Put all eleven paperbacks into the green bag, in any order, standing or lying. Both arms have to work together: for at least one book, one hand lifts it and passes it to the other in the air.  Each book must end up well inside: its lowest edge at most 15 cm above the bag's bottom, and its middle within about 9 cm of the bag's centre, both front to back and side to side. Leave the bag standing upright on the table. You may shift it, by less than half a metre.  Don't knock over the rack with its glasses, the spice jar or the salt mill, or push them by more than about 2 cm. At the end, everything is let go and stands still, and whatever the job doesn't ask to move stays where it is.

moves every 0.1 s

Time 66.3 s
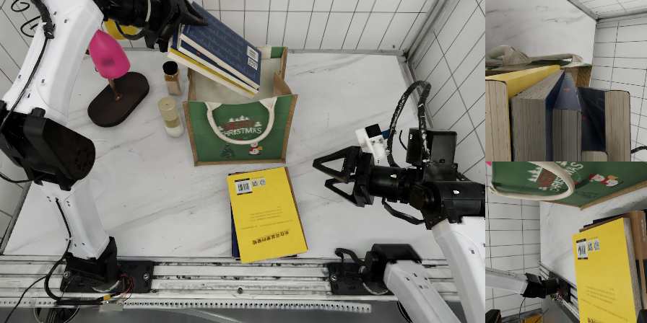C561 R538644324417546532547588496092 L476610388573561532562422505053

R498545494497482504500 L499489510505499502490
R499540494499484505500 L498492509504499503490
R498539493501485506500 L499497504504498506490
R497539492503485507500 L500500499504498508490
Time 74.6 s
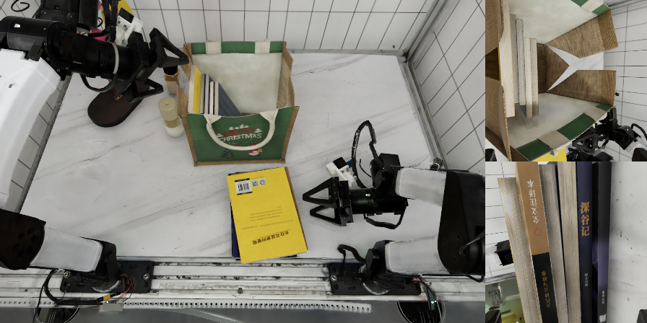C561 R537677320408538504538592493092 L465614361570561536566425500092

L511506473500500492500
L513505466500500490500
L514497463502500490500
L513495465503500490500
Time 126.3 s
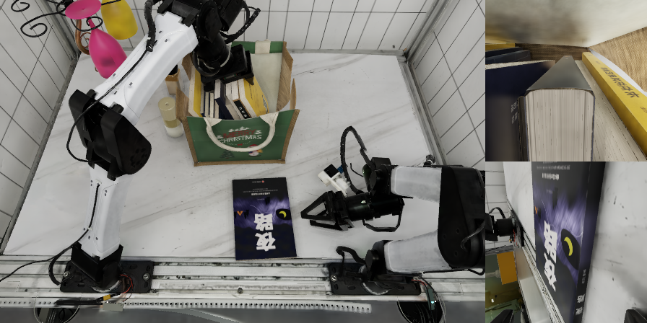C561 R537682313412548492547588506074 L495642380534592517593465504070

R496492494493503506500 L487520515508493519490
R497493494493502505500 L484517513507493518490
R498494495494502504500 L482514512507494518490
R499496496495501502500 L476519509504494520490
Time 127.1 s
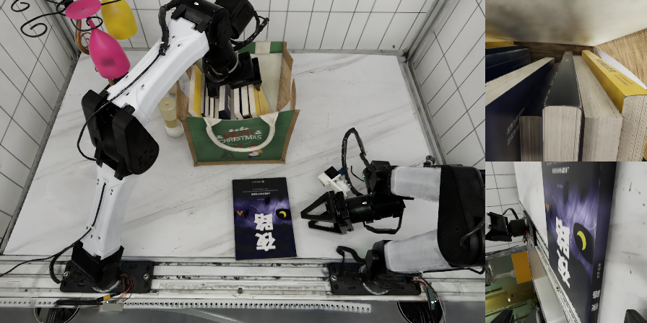C561 R536680312410542491542591498074 L498647380530594516595469505080

L454542494491496525513
L450530493491497521510
L443521491490496519500
L438511491490495516500
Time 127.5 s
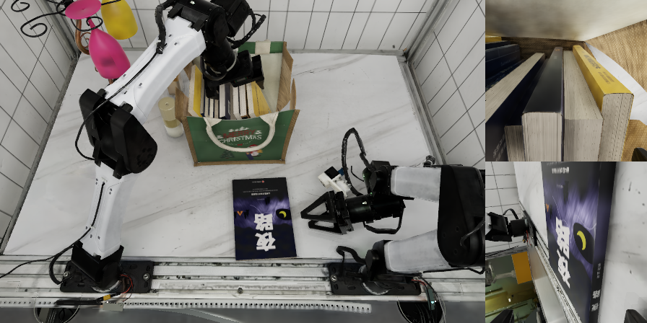C561 R536680312410542491542591498074 L499646380538592512592462505091

L433502492491494514500
L431493493494493512500
L433487494497493510500
L441499493497493514500
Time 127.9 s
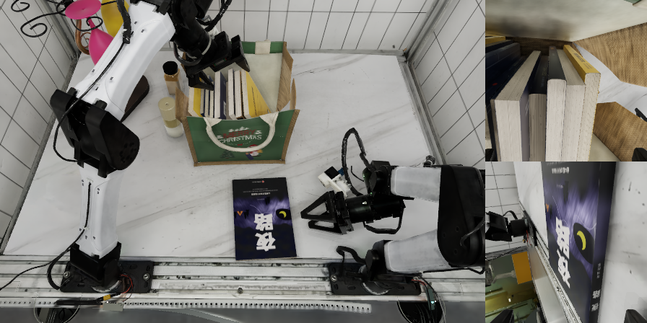C561 R536680312410542491542591498074 L490633381550586514585449508092

L451500490498495511500
L456506489498495509500
L458514492497494511500
L455510493501493509500
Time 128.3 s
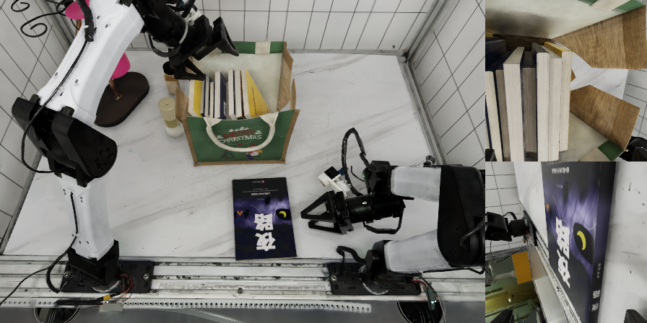C561 R536680312410542491542591498074 L485622378561577517578437506092

L456506492504492506500
L460514492502492508500
L459514489503492507500
L461518487503492507500
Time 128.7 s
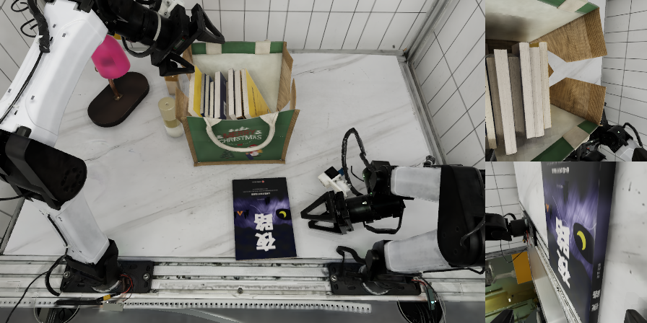C561 R536680312410542491542591498074 L480611372572566524568426499092

L460527484501491508500
L461527487501491509500
L465529492500491510500
L467535497498491511500
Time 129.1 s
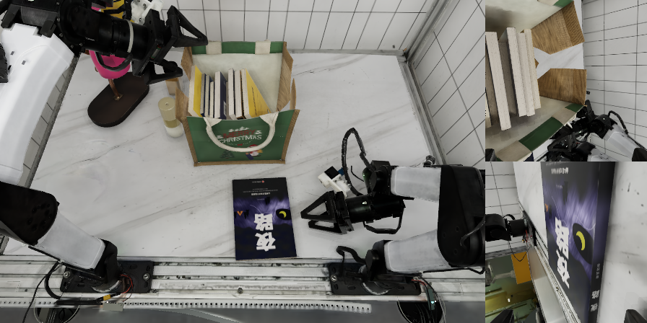C561 R536680312410542491542591498074 L475605364578556529560420493092

L469541501496490513500
L471545503494489514500
L472545505494489515500
L472545506493489515500
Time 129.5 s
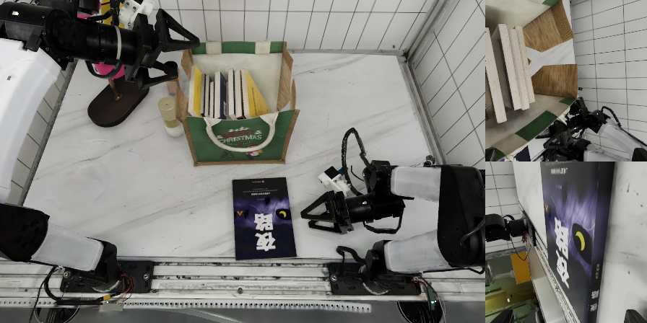C561 R536680312410542491543590499074 L473603360582549530555417488092

L472545507493488515500
L472546506492488515500
L473547506492488515500
L475547509491488516500
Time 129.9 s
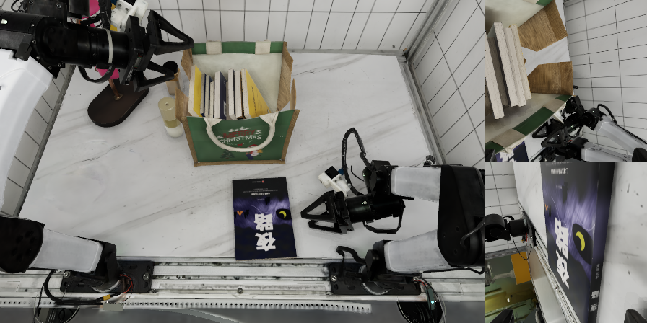C561 R536680312410542491543590499074 L471601358583546531552416485092

L476549512490487517500
L477551514490487518500
L477552515489487518500
L477552515489487518500
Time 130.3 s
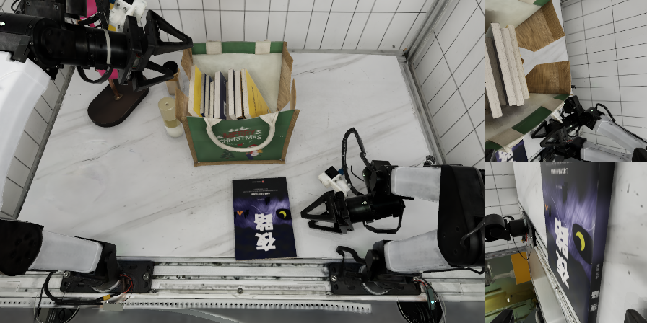C561 R536680312410542491543590499074 L471601358584545531551416485092

L477552515489487518500
L478549514490487517500
L479541514492487517500
L481532514495488515500
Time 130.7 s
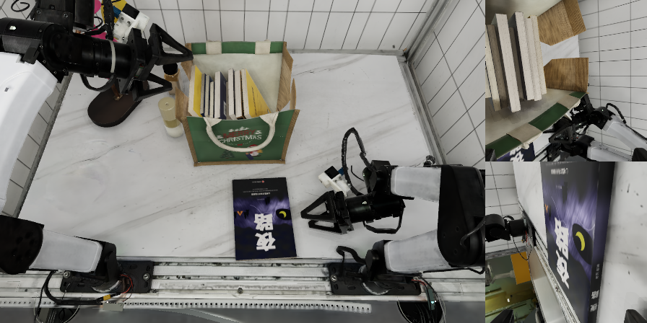C561 R536680312410542491543590499074 L469609358580552530556418492092

L483522513497489513500
L485515511499491511500
L487511510501492509500
L490507509502494507500
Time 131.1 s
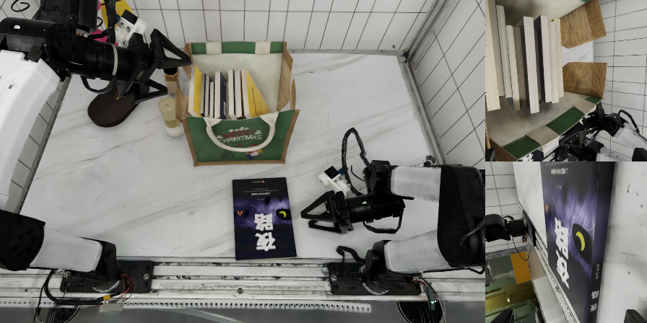C561 R536680312410542491543590499074 L467613359575558532562421497092

L492504508502495505500
L495502506502497504500
L497501504501498502500
L499499502
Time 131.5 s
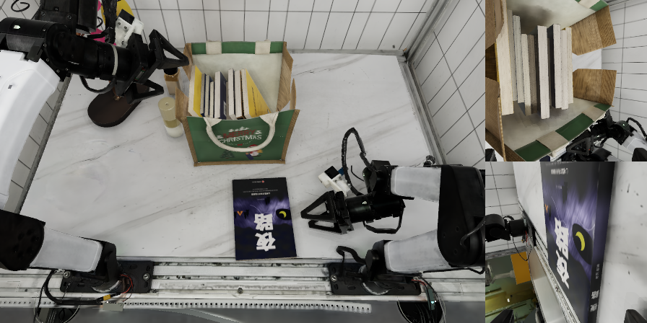C561 R536680312410542491543590499074 L465614360571561535565424499092

L500498501
L501498501
L501498500
L501498500
L501498500
L501498500
L501498500
L501498501
L502506493506501506500
L503514485510503512500
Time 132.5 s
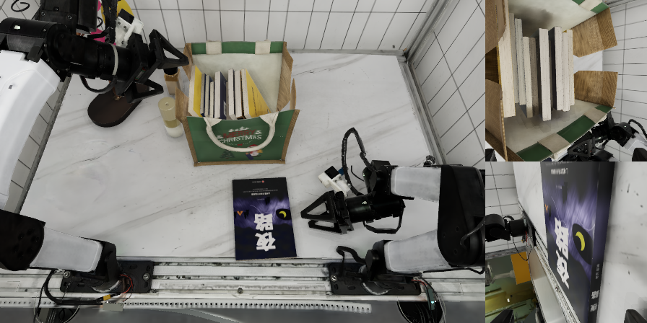C561 R536680312410542491543590499074 L465614361571561536566424498092

L505523474513504517500
L506524466515505520500
L505522465516505520500
L504523467516504519500
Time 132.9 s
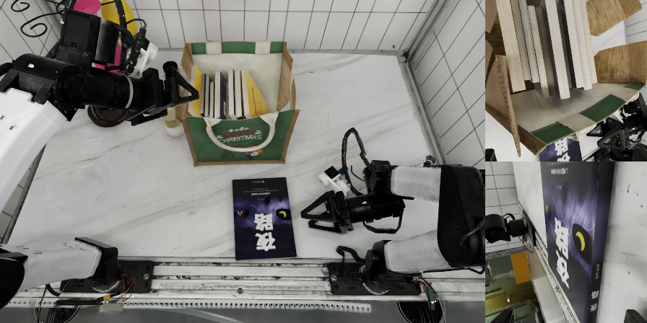C561 R536680312410542491543590499074 L468622350563568537576437486092

L502519477512502516500
L502520478511502515500
L503521477511502515500
L502521478509502514500
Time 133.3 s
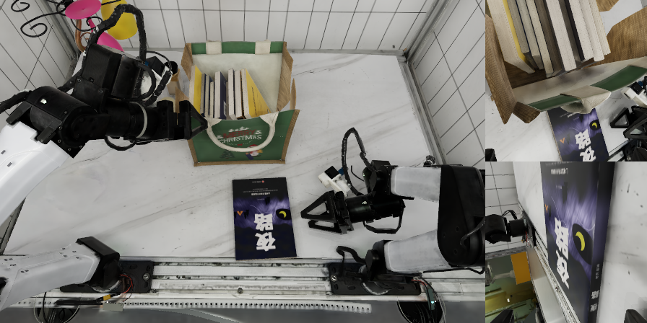C561 R536680312410542491543590499074 L470629341556572540583450475092

L503520476509503514500
L504520477508503514500
L504521479507503512500
L506523477504505512500
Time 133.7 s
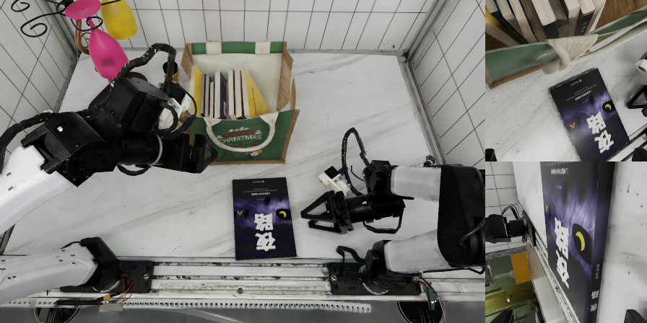C561 R536680312410542491543590499074 L475636330550577539585464461092

L507524478503505513500
L506522481503504512500
L509527479501506513500
L509532480500506515500
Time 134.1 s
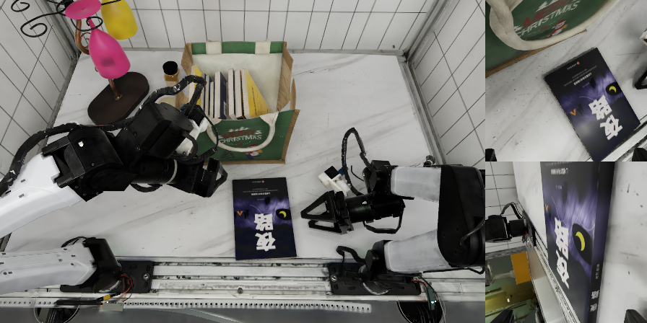C561 R536680312410542491543590499074 L479642323546581536583474451092

L507529483499505514500
L508530480499506514500
L508530479500506515500
L505527482500505514500
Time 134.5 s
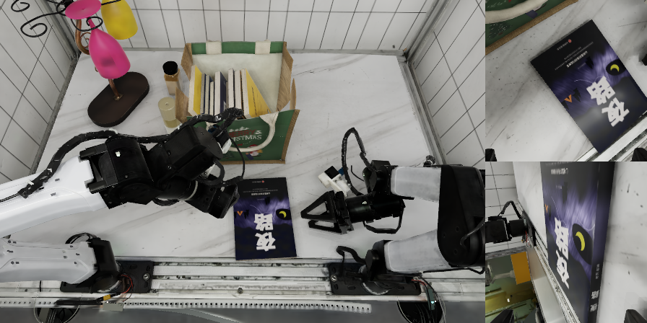C561 R536680312410542491543590499074 L485650316540587529580483442092

L506530480500506515500
L506531480500507516500
L504527482501506514500
L506527480500507514500
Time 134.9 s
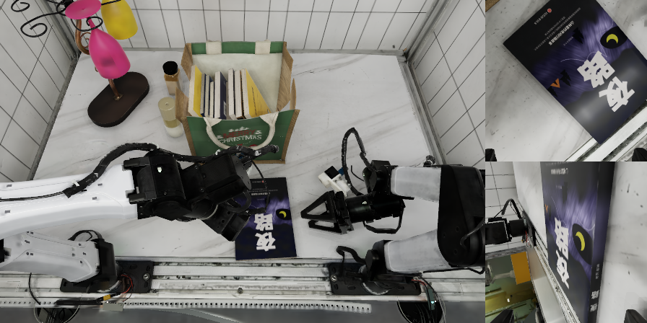C561 R536680312410542491543590499074 L489658309531592524575492434092

L508526481501507514500
L507521484502506512500
L510522483502506511500
L511519486502505508500
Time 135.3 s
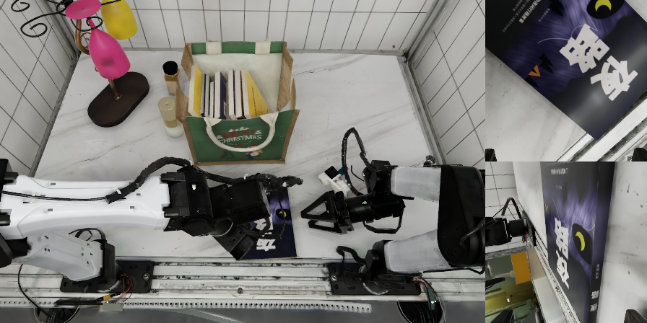C561 R536680312410542491543590499074 L492666304522595520569499428092

L510514490503503506500
L508516493503501503500
L505515495503500501500
L504516496503499501500
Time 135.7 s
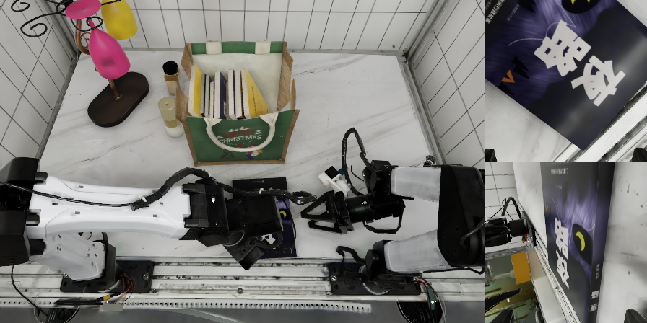C561 R536680312410542491543590499074 L497671300520596519566501425092

L496519496503499503500
L491520497503499505500
L488517498503498505500
L489514499503498505500
